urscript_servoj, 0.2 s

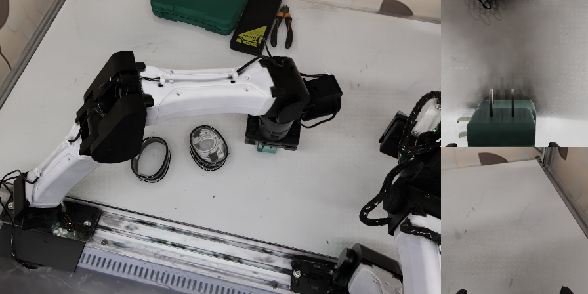R joints -14 49 19 4 0 -1, 297 -370 146, 89 -20 -42, -22 -97 0, 59. L joints -62 138 121 -69 -10 -65, 257 -109 46, 20 2 -98, 8 -100 -1, 57. Camera -85 -81 698, 42 10 -90, 22 -98 0
servoj([-0.2380, 0.8520, 0.3378, 0.0696, -0.0015, -0.0143]) # right
rq_move(93) # right
servoj([-1.0813, 2.4002, 2.1037, -1.2125, -0.1673, -1.1431]) # left
rq_move(100) # left

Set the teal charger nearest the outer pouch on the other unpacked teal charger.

rq_move(92) # right
servoj([-1.0805, 2.3597, 2.1238, -1.2749, -0.1670, -1.1405]) # left
rq_move(97) # left
